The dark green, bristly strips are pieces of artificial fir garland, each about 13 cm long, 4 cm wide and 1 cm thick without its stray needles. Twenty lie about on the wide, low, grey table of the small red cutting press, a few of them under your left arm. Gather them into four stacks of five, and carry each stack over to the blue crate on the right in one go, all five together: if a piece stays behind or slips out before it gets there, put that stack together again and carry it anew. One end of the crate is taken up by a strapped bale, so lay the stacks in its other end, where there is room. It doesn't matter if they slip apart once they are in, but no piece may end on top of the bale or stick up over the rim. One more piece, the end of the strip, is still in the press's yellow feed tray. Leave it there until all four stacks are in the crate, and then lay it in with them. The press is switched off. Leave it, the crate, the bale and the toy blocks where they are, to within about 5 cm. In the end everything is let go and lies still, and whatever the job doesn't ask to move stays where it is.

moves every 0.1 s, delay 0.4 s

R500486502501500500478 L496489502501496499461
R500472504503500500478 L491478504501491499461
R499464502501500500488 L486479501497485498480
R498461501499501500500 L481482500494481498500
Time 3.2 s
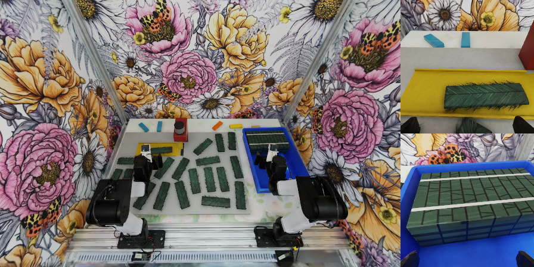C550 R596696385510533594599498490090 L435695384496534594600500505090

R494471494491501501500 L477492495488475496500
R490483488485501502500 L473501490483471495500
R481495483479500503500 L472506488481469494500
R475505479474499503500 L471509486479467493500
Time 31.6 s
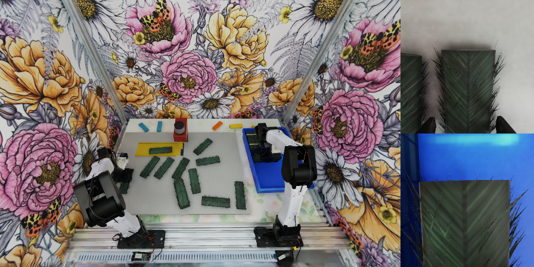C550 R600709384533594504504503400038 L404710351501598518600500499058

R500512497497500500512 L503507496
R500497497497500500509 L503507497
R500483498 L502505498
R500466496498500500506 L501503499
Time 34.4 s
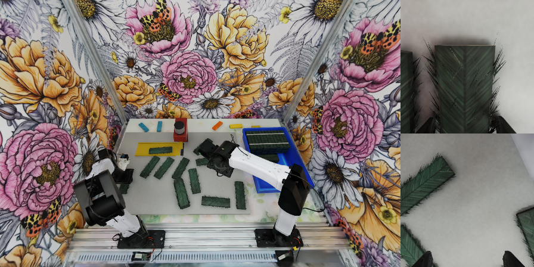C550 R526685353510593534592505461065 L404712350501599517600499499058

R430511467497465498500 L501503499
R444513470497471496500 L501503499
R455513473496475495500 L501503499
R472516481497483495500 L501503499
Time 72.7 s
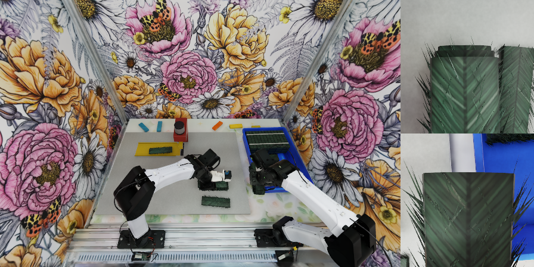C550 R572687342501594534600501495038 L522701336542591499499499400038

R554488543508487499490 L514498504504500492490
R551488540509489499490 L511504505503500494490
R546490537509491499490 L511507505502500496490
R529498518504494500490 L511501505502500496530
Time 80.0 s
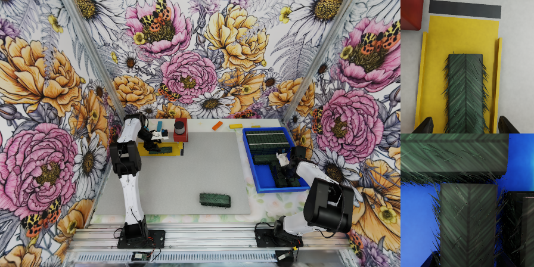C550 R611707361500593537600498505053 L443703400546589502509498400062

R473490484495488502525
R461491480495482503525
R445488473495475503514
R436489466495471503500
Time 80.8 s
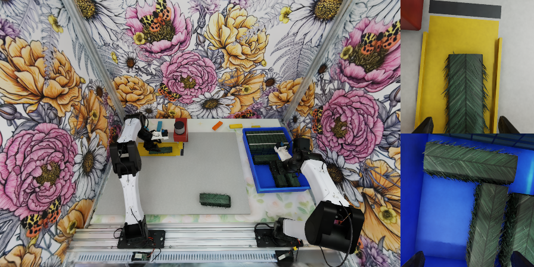C550 R600687357494592538597497523079 L443703400546589502509498400062

R434509469496471500500
R434509474498472500500
R432507478500472500500
R427503481501471500500
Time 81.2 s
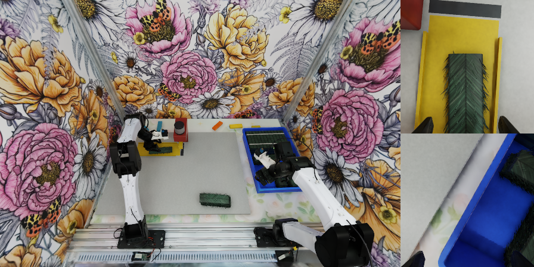C550 R576685347481593532582497557079 L443703400546589502509498400062

R424504478501468500500
R422501476502466501500
R429502475501469501500
R437504476500472501500
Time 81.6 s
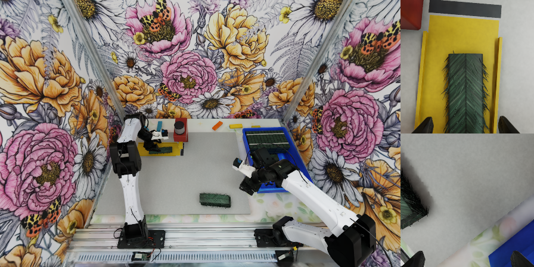C550 R553686337470593523556498583079 L443703400546589502509498400062

R460512481498481498500
R479519485496489495500
R492516490496495495500
R496510494497497496500
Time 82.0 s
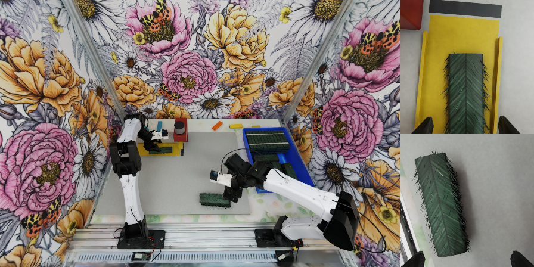C550 R530687328464593511523497597079 L443703400546589502509498400062

R497505496498498498500
R497504496
R497504496
R497504496
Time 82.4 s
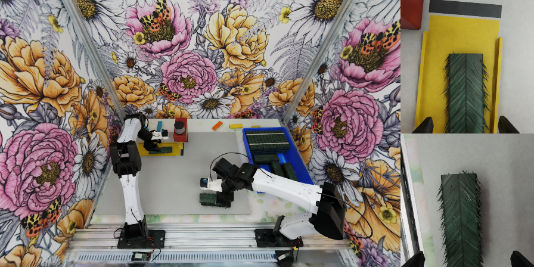C550 R523691325466594505511499599079 L443703400546589502509498400062

R497503497
R498502498
hold
hold
hold
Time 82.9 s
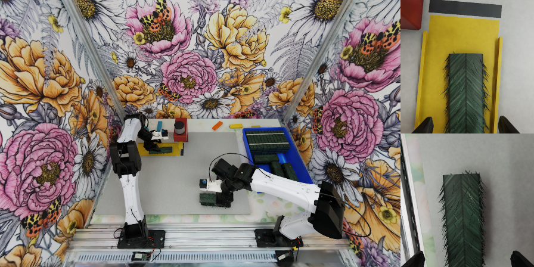C550 R522692324467594504510499600079 L443703400546589502509498400062

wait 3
R496505502502499502500
R492510503503498505500
R492522504503498505500
R496534502502499503500
R499535501
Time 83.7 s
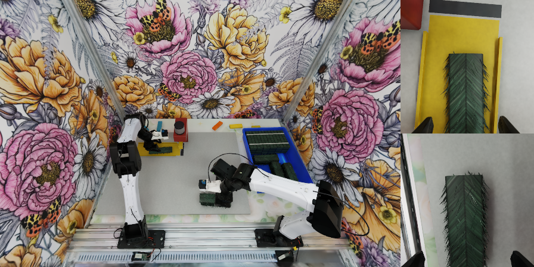C550 R522692324468595503509500600079 L443703400546589502509498400062

R499531501501500501500
R498524502
R497521502
R499520501
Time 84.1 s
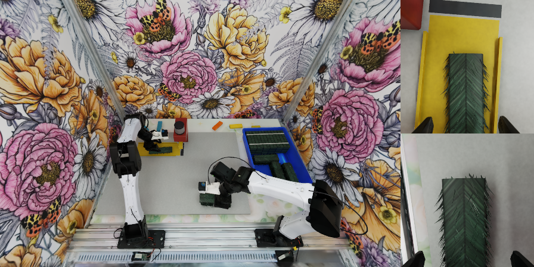C550 R521699324466594503508499600079 L443703400546589502509498400062

R501519500501500500500
R503517499500501499500
R505516499499501498500
R505513499
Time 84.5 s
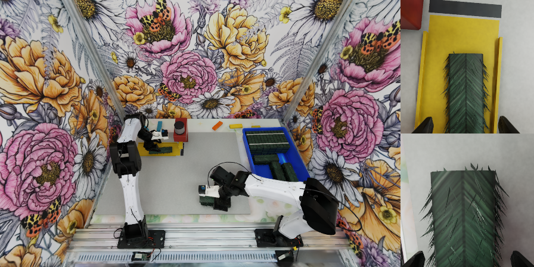C550 R521706324466594504508499600079 L443703400546589502509498400062

R505510499
R505507499
R505506499
R505506499
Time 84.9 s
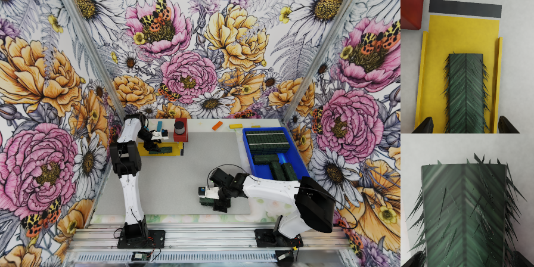C550 R521710323466594503507499600079 L443703400546589502509498400062

R505506499
R504505500
R505505500
R505505500
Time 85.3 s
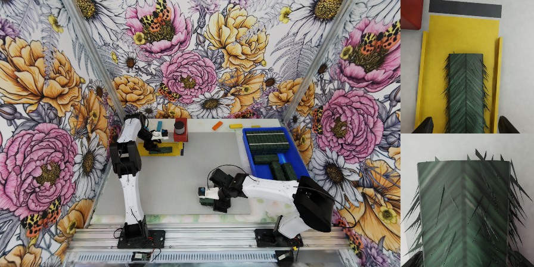C550 R521710323467594503507500600079 L443703400546589502509498400062

R506505500
R506505500500501497500
R506504500500501497500
R506502500499501497460
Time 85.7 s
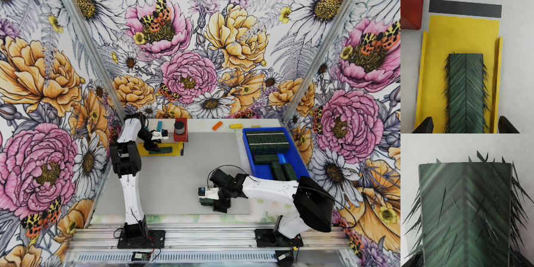C550 R521711323465594503507500600079 L443703400546589502509498400062

R506500500499501497460
R506500500500501497465
R505499500500501497486
R503499502500501498489
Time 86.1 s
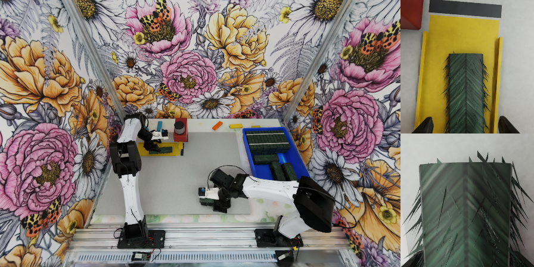C550 R521711323465594503507500600071 L443703400546589502509498400062

R501499504500501498490
R501482504501502499490
R500465504502502500490
R507451509502507500490
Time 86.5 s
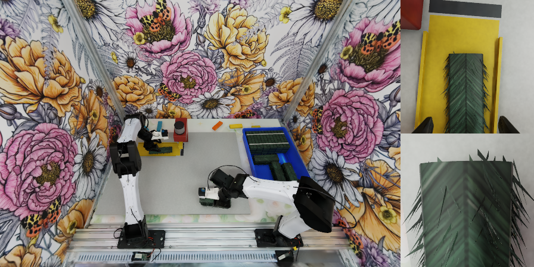C550 R521711323465594502507500600038 L443703400546589502509498400062

R513441514503512502490
R528453518503519501490
R542470520501525499490
R557482521499531496490
R566487522497535496490
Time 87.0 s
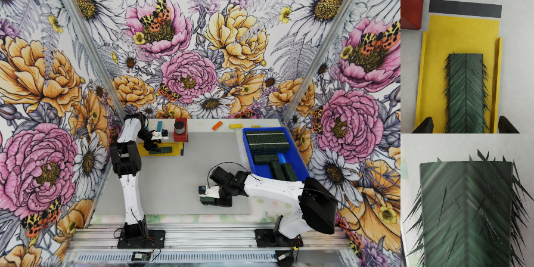C550 R522704324467594503509500600038 L443703400546589502509498400062

R569481526499538497490
R566475530501539500490
R564472534503539501490
R564470537504539502490
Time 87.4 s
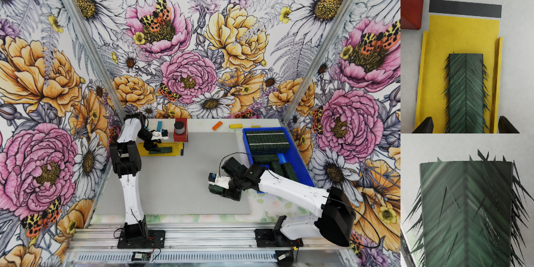C550 R534694330468594513534499594038 L443703400546589502509498400062

R565475539504540501490
R566479540504541501490
R567486542505541501490
R568490546506540500490
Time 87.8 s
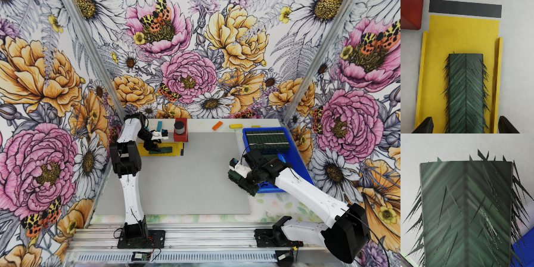C550 R556690340477594523570499572038 L443703400546589502509498400062

R558493542506534500490
R550492538507529500490
R530498520504518500490
R515505504500510500490
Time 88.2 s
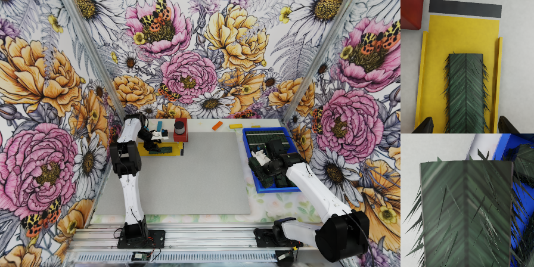C550 R578687351489594531594499534038 L443703400546589502509498400062

R505503500500504500490
R503502499
R503497503
R502496504502502500490
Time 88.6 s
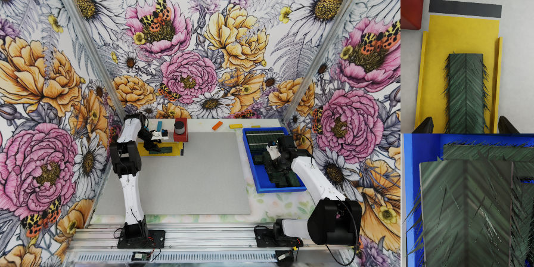C550 R592690358498595532600500508038 L443703400546589502509498400062

R502495504502502500490
R502495504503502500490
R502495504
R502496504
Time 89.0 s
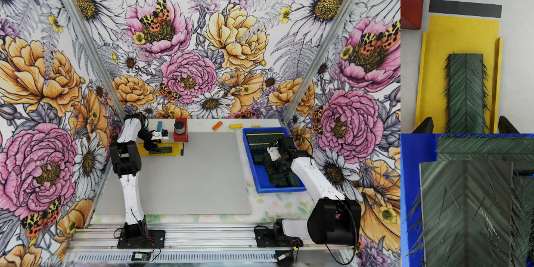C550 R593691357498595530600500506038 L443703400546589502509498400062

R502496503
R501496502
R501497502
R501497501
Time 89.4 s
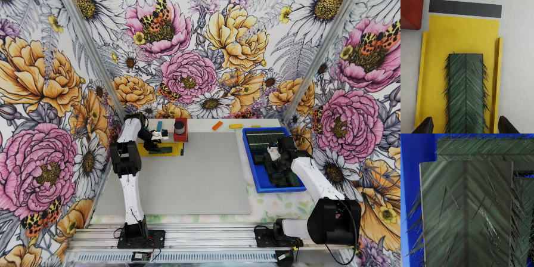C550 R593691357498595531600500505038 L443703400546589502509498400062

R501497501
R500497501
R500498501
hold
hold
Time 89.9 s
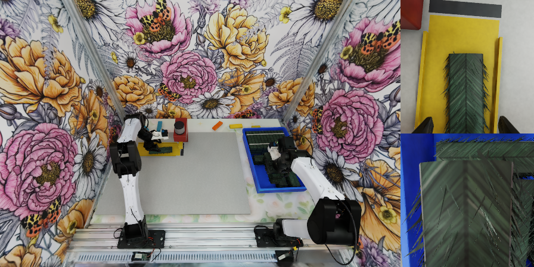C550 R593691358498595532600500505038 L443703400546589502509498400062

R500504506503499500490
R500509511506499499490
R500523511506500499490
R500535507504500499490
R500543504
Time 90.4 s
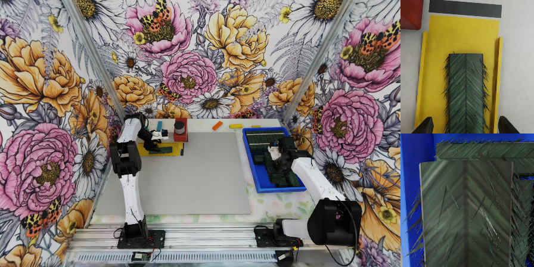C550 R593691358499594533600500504038 L443703400546589502509498400062

R500545503501500500490
R500542502499500500490
R500536501
R499527501499500500490
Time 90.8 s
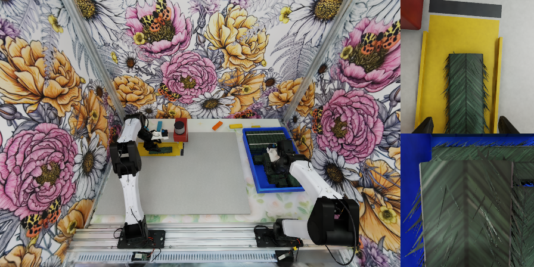C550 R593697360499593537600500504038 L443703400546589502509498400062

R499523499
R499520497
R499518495497500500490
R499515494496500500514
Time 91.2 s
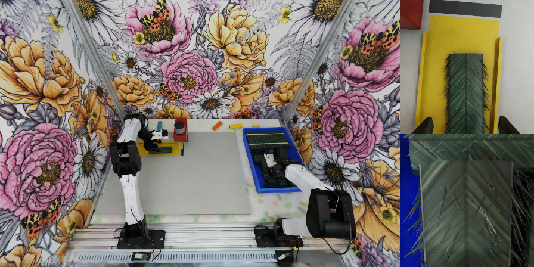C550 R593708359499593536600500505038 L443703400546589502509498400062

R500513494496500500513
R500498495497500500509
R499486496
R499474491496500500506
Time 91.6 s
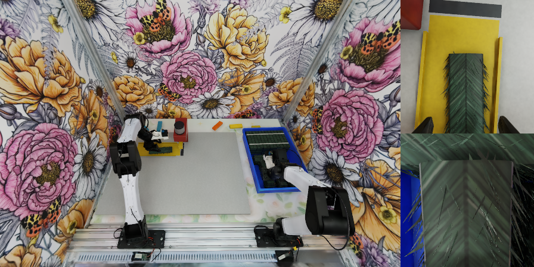C550 R593712360499593537600500505039 L443703400546589502509498400062

R499466488496500500506
R499459486496499500500
R498457485494499500500
R495469489494493500500
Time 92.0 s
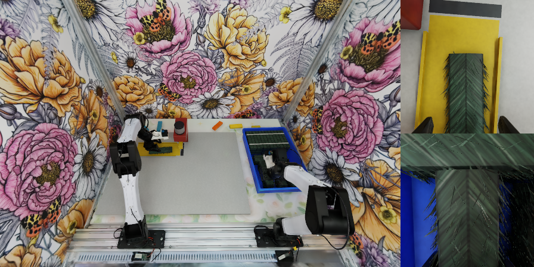C550 R593710360499593537600500504051 L443703400546589502509498400062

R492483492494488501500
R489496492491478500507
R485497495490469500507
R481492504492459500500
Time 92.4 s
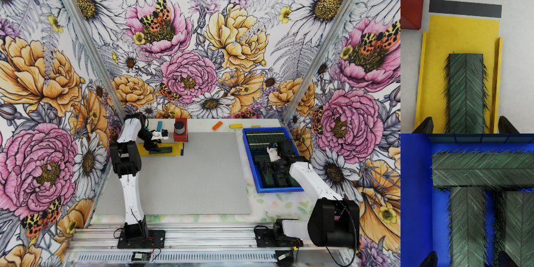C550 R593693361499591541600499504055 L443703400546589502509498400062

R478489508493452500500
R478489510494453500500
R479489509495456500500
R484500503494468500500
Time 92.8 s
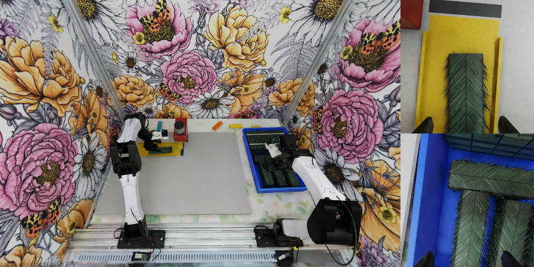C550 R591687363493592538597498523062 L443703400546589502509498400062

R488510498493478500500
R491515493492487501500
R493513492492492502500
R493508493494495502500
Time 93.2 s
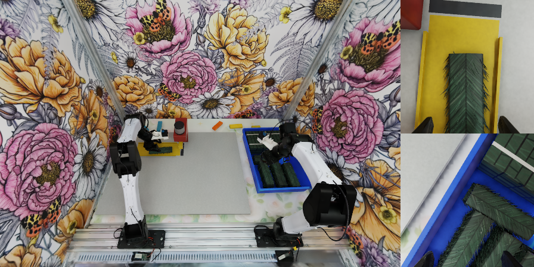C550 R587681370482593532580495559062 L443703400546589502509498400062

R494506494495496502500
R494507494495497502500
R494507495495497502500
R494506495496497502500
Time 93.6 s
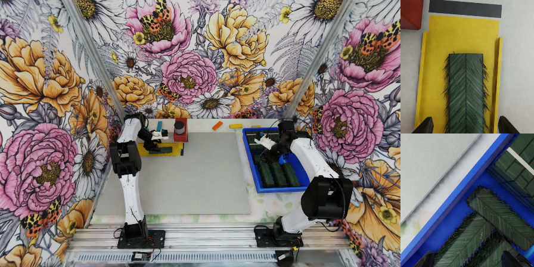C550 R586682371480594527573496568062 L443703400546589502509498400062

R495504496497498502500
R496502497
R498501499
hold
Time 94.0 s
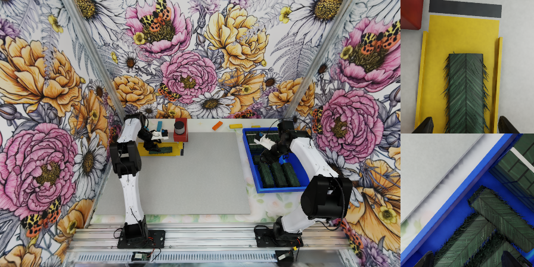C550 R586683370479594525572498569062 L443703400546589502509498400062

hold
hold
hold
hold
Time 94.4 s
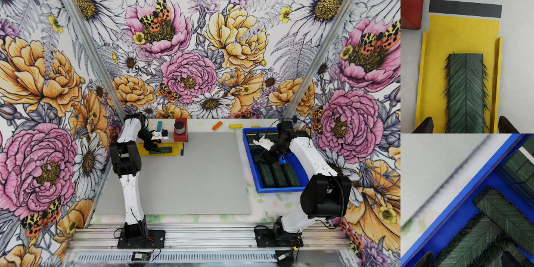C550 R585683370477594523571500571062 L443703400546589502509498400062

L498506504502498500489
L496512509503497500489
L497517507503497500494
L497518505502497500500
L498519502
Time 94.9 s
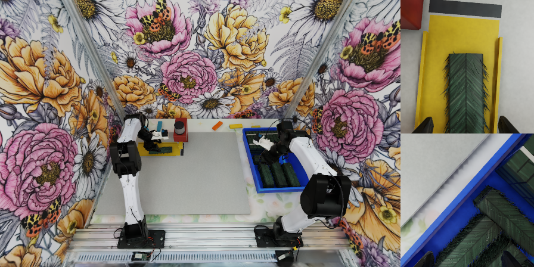C550 R585684370477595523571500571062 L443703400546589503509498400060

L498515502
L499512500499499499500
L500510497498500499500
L500508497
